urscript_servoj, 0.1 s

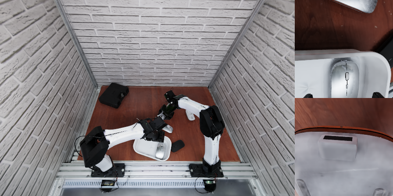R joints 27 118 90 -49 -23 58, 362 -48 69, -1 43 -90, -49 -79 -37, 56. L joints -58 89 61 -38 5 -47, 175 -6 102, 12 -37 -92, -22 -91 34, 63. Camera -111 83 882, 63 -2 -78, 0 -100 2
servoj([0.4769, 2.0653, 1.5681, -0.8616, -0.3977, 1.0080]) # right
rq_move(101) # right
servoj([-1.0173, 1.5615, 1.0642, -0.6712, 0.0856, -0.8286]) # left
rq_move(81) # left

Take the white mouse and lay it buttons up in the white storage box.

servoj([0.4411, 1.9224, 1.3569, -0.5794, -0.5794, 0.9380]) # right
rq_move(143) # right
servoj([-0.8673, 1.4388, 0.9652, -0.4849, 0.3244, -0.7474]) # left
rq_move(77) # left
